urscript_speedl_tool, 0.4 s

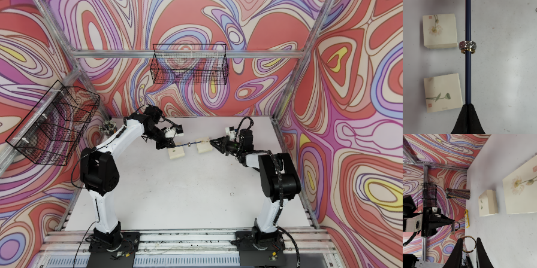R 56 734 542, -88 23 42, 27 96 4, 18. L -145 721 516, 53 85 7, 16 -2 -99, 5. Camera 878, 0 77 63, 100 0 0

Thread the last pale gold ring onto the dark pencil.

speedl(in_tool([-0.060, 0.027, 0.064, 0.07, -0.03, 0.23]), a=5) # right
rq_move(241) # right
speedl(in_tool([0.000, 0.000, 0.000, 0.00, 0.00, 0.00]), a=5) # left
rq_move(255) # left
